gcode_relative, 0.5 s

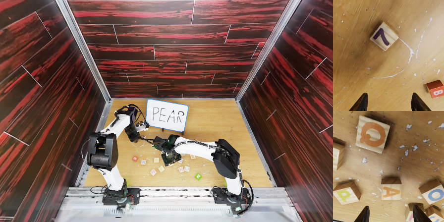R 172 29 52, -1 -1 -100, 41 -91 1, 52. L 318 270 74, -1 1 -100, -84 -55 0, 52. Camera -112 55 891, 63 0 -78, 0 -100 0

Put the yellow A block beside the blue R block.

T1 G91 G1 X1.6 Y0.4 Z-19.3 A-0.1 B-0.1 C0.0 S51.8
